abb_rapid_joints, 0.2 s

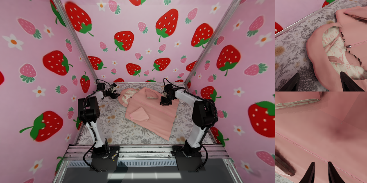R joints 13 111 82 -52 -14 19, 377 -179 77, 9 28 -96, -9 -95 -29, 25. L joints 10 122 83 -16 43 42, 513 281 93, 54 -60 -59, -73 -68 2, 73. Camera -52 63 799, 64 0 -77, -1 -100 0
T_ROB_R: MoveAbsJ [13.3,111.2,82.3,-52.4,-14.3,19.2], vmax, fine, tool0;
T_ROB_R: g_MoveTo 25.1;
T_ROB_L: MoveAbsJ [9.9,121.5,83.5,-15.6,43.4,41.8], vmax, fine, tool0;
T_ROB_L: g_MoveTo 72.7;

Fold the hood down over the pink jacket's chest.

T_ROB_R: MoveAbsJ [9.0,108.6,79.0,-47.7,-8.6,10.0], vmax, fine, tool0;
T_ROB_R: g_MoveTo 27.7;
T_ROB_L: g_MoveTo 73.5;
